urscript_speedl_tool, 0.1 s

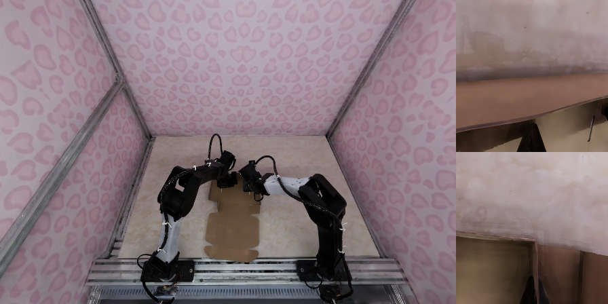R 123 866 500, -1 83 55, 100 -2 5, 2. L 28 876 500, 37 91 17, 93 -37 -4, 0. Camera 892, 0 77 63, 100 0 0

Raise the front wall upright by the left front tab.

speedl(in_tool([-0.005, -0.006, 0.000, -0.03, -0.02, -0.02]), a=5) # right
rq_move(255) # right
speedl(in_tool([-0.001, 0.007, 0.002, 0.03, -0.02, -0.01]), a=5) # left
rq_move(255) # left
